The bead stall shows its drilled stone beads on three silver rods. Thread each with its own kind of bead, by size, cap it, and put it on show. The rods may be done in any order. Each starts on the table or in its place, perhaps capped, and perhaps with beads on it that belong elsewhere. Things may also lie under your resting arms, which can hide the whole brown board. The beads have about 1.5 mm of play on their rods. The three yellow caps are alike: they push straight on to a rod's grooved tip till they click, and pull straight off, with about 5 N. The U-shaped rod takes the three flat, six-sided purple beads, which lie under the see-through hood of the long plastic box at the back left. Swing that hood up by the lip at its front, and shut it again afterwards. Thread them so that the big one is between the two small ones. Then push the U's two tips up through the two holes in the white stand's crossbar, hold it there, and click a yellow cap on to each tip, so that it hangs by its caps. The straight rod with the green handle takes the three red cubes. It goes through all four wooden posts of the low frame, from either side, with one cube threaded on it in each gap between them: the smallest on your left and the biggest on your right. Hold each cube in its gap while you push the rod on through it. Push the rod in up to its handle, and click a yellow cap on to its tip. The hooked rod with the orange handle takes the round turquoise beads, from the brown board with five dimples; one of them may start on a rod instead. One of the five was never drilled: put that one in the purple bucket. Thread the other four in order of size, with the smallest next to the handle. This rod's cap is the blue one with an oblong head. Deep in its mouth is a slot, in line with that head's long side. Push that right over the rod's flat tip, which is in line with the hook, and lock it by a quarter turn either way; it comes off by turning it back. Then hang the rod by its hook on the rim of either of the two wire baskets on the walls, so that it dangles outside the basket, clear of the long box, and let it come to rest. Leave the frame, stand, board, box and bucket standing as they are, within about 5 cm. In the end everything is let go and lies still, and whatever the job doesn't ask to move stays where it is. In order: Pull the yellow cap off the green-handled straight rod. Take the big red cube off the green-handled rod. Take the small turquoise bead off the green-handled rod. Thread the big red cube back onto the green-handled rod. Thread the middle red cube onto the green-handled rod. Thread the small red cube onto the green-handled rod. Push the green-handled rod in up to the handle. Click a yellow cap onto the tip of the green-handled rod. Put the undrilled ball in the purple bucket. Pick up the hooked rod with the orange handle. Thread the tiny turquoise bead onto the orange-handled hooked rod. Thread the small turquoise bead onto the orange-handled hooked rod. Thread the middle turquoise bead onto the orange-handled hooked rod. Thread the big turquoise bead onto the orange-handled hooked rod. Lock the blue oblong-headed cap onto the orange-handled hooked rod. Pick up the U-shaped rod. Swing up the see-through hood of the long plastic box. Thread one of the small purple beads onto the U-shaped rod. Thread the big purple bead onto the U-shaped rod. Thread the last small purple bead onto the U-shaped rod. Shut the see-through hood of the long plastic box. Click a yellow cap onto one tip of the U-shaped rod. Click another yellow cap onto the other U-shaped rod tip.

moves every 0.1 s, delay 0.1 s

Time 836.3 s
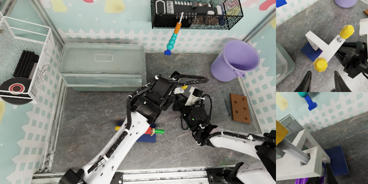C566 R561659321473520594587546515009 L541638310549569553574500432036

R503518495494500496492 L484486488523500479500
R502513496496500497492 L485488490525500478500
R502510497497500498492 L487483492525500477500
R502508497497500498492 L490475495525500478500
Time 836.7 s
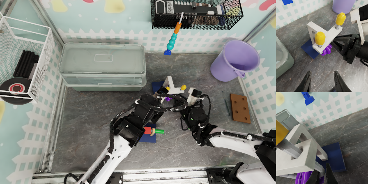C566 R562662321473524593589544514009 L534644302557555561574499432036

R501506498 L493469498524500479500
R501505498 L497467500520500483500
R500502499 L496469500518500485500
L496471500516500487500
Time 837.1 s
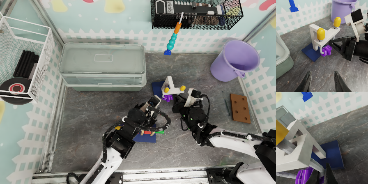C566 R562664320473527593589543513009 L531645299563538567573498432036

L494476498515499488500
L494478498513499489500
L494478498513500489500
L493478498512500490500
